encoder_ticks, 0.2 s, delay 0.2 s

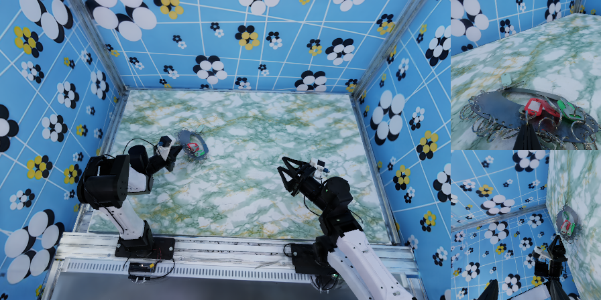R joints 17 34 12 15 -26 101, 244 -155 205, 73 68 -10, -24 12 -96, 46. L joints 7 102 22 60 44 19, 368 226 75, 74 -63 -26, -66 -75 -6, 1. Camera -115 12 918, 50 3 -87, 5 -100 -1
2243,2433,2190,2222,1749,3201,46,2126,3208,2297,2726,2552,2260,1

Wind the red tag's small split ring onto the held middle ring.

2243,2433,2190,2222,1749,3201,46,2140,3275,2278,2750,2549,2260,0
